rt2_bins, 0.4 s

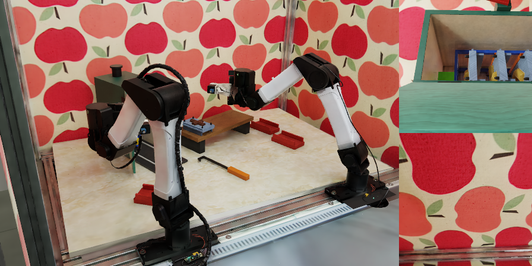R 559 -178 222, 93 -36 0, -1 0 100, 91. L 404 327 208, 83 -55 -1, -2 -2 -100, 89. Camera -699 577 632, 83 -40 -40, -43 -90 0

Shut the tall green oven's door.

0 128 128 128 128 128 128 4 128 128 128 129 129 127 23
